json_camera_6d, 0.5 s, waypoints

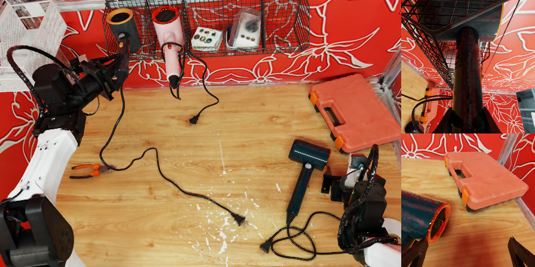R 414 108 803, 26 -55 79, 96 4 -29, 96. L -205 -184 743, 63 -67 39, -11 -58 -81, 34. Camera 860, -10 -52 -85
{"right": {"position": [0.414, 0.108, 0.803], "rotation": [-0.128, -0.832, -0.540, 0.956, 0.042, -0.291], "gripper": 0.096}, "left": {"position": [-0.205, -0.184, 0.743], "rotation": [-0.766, -0.468, 0.440, -0.110, -0.580, -0.807], "gripper": 0.034}}

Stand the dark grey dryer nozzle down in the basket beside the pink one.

{"right": {"position": [0.415, 0.108, 0.802], "rotation": [-0.127, -0.832, -0.540, 0.956, 0.043, -0.291], "gripper": 0.096}, "left": {"position": [-0.197, -0.178, 0.754], "rotation": [-0.763, -0.491, 0.420, -0.108, -0.545, -0.832], "gripper": 0.073}}
